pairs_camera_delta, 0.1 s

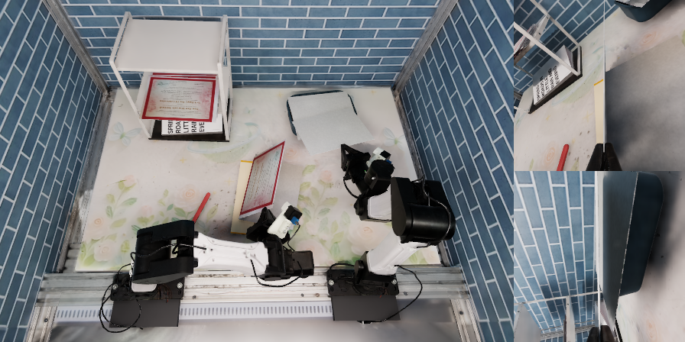R 282 -74 1000, -28 -75 60, 4 62 78, 1. L 25 116 877, -6 -68 73, 78 43 46, 2. Camera 963, 2 -46 -89

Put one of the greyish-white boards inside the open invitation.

R: position x=-6 y=+29 z=-34 rotation rx=+3.2 ry=-2.7 rz=-11.3 grip=-1 | L: position x=+0 y=+0 z=+0 grip=-2
